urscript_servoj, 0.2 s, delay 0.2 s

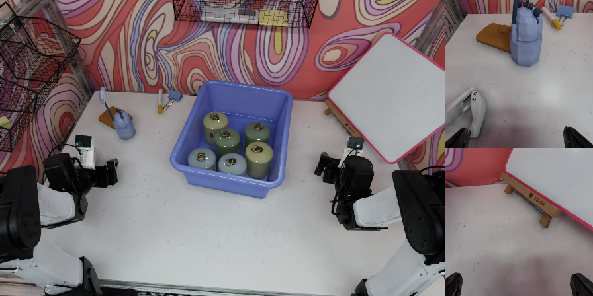R joints 3 98 24 53 13 4, 405 -319 74, 93 -18 -33, -19 -98 1, 94. L joints 21 88 19 42 18 11, 358 383 65, 90 2 -43, 1 -100 -2, 79. Camera -123 -3 736, 64 4 -77, 6 -100 0
servoj([0.0584, 1.7109, 0.4212, 0.9297, 0.2183, 0.0681]) # right
rq_move(0) # right
servoj([0.3604, 1.5285, 0.3276, 0.7388, 0.3086, 0.1895]) # left
rq_move(40) # left

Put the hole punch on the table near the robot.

servoj([0.6220, 1.5476, 0.3799, 0.6292, 0.6355, 0.3560]) # left
rq_move(42) # left
